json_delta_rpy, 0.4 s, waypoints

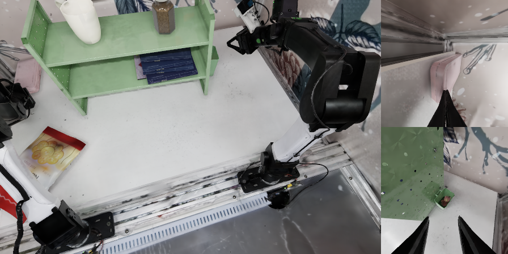R 427 -324 224, 71 43 -55, 51 -86 -1, 50. L 600 492 37, 89 11 -43, 43 4 90, 2. Camera -126 7 714, 47 -15 -87, -29 -96 0

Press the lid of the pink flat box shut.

{"right": {"position": {"x": 0.0, "y": 0.0, "z": 0.2}, "rotation": {"roll": -0.1, "pitch": -0.1, "yaw": 0.0}}, "left": {"position": {"x": -5.4, "y": 0.0, "z": -19.2}, "rotation": {"roll": -1.6, "pitch": 4.4, "yaw": -0.1}}}
